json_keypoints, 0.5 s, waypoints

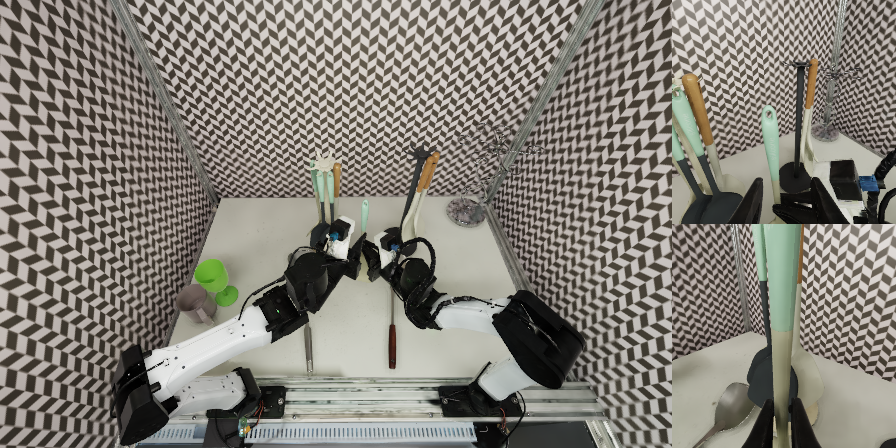R 350 -15 218, 78 62 2, 62 -78 -1, 9. L 283 19 360, 85 -52 -1, -52 -85 -1, 34. Camera -111 57 883, 63 1 -78, 0 -100 -2
{"right": {"points": [255.7, -89.2, 215.0, 340.6, -3.3, 217.8, 358.7, -26.0, 217.4]}, "left": {"points": [180.2, 81.6, 361.3, 268.5, -4.1, 359.3, 296.6, 42.0, 359.9]}}

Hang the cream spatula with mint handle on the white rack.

{"right": {"points": [251.5, -92.1, 223.3, 339.1, -9.8, 231.3, 351.5, -25.4, 231.2]}, "left": {"points": [180.2, 81.6, 361.3, 268.5, -4.0, 359.4, 296.6, 42.0, 360.0]}}
